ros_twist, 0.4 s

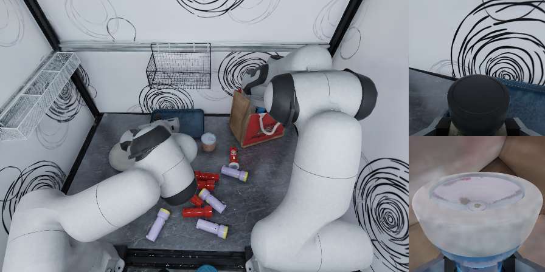R 644 -346 144, -6 6 -100, -30 -95 -4, 35. L 631 175 74, 82 27 -50, 31 -95 0, 42. Camera -112 -72 878, 63 1 -78, 1 -100 0

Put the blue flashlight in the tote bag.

right_twist: {linear: {x: -0.001, y: 0.001, z: -0.075}, angular: {x: 0.00, y: 0.00, z: 0.00}}
right_gripper: {position: 0.000}
left_twist: {linear: {x: -0.023, y: -0.006, z: 0.014}, angular: {x: -0.01, y: 0.01, z: -0.01}}
left_gripper: {position: 0.078}
